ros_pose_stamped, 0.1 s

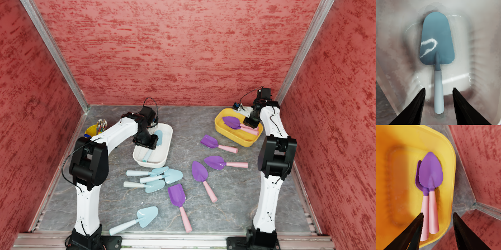R 563 -366 103, 48 5 -88, 78 -48 40, 49. L 423 140 57, 16 -8 -98, -33 -94 2, 47. Camera -118 -45 892, 63 0 -78, 1 -100 1
right_pose: {position: {x: 0.5635, y: -0.3663, z: 0.1030}, orientation: {x: 0.830, y: 0.499, z: 0.225, w: 0.105}}
right_gripper: {position: 0.0491}
left_pose: {position: {x: 0.4230, y: 0.1397, z: 0.0566}, orientation: {x: 0.982, y: -0.164, z: 0.085, w: 0.026}}
left_gripper: {position: 0.0475}

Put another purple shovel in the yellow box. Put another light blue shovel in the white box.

right_pose: {position: {x: 0.4928, y: -0.3061, z: 0.1294}, orientation: {x: 0.824, y: 0.552, z: 0.126, w: 0.004}}
right_gripper: {position: 0.0476}
left_pose: {position: {x: 0.3581, y: 0.1544, z: 0.1256}, orientation: {x: 0.969, y: -0.232, z: 0.084, w: 0.019}}
left_gripper: {position: 0.0482}
